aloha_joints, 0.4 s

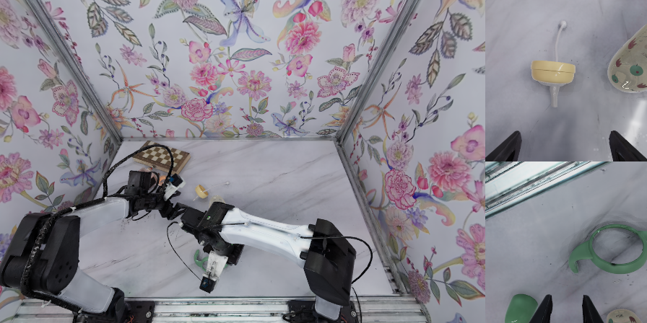R joints 63 105 84 -73 1 -94, 141 -17 98, -2 -6 -100, 38 92 -6, 27. L joints -6 95 47 -8 37 35, 355 167 63, 39 -64 -66, -82 -57 7, 80. Camera -62 -63 798, 64 0 -77, 0 -100 0
[-0.106, 1.661, 0.816, -0.139, 0.647, 0.608, 0.86, 1.106, 1.830, 1.466, -1.277, 0.009, -1.638, 0.29]

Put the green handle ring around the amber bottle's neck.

[-0.073, 1.713, 0.897, -0.077, 0.750, 0.665, 0.86, 1.106, 1.830, 1.466, -1.276, 0.009, -1.638, 0.28]
